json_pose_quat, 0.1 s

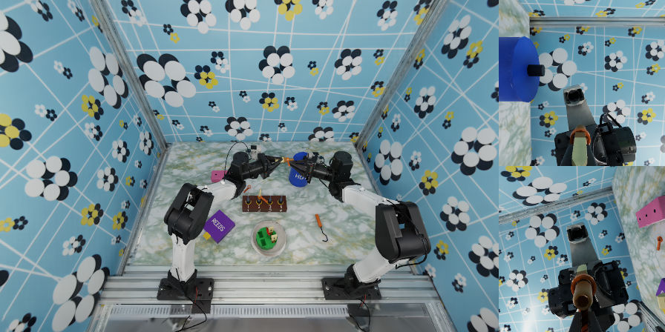R 407 -106 245, 42 91 -7, -26 4 -97, 6. L 431 -58 238, 39 -92 0, 0 0 100, 8. Camera -116 65 884, 62 0 -78, 0 -100 -1
{"right": {"position": [0.407, -0.106, 0.245], "rotation": [0.677, -0.691, 0.245, -0.061], "gripper": 0.006}, "left": {"position": [0.431, -0.058, 0.238], "rotation": [0.693, 0.692, 0.142, 0.142], "gripper": 0.008}}

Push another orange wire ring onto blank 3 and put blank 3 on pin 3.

{"right": {"position": [0.408, -0.107, 0.245], "rotation": [0.684, -0.691, 0.230, -0.043], "gripper": 0.000}, "left": {"position": [0.433, -0.056, 0.237], "rotation": [0.693, 0.693, 0.143, 0.142], "gripper": 0.000}}
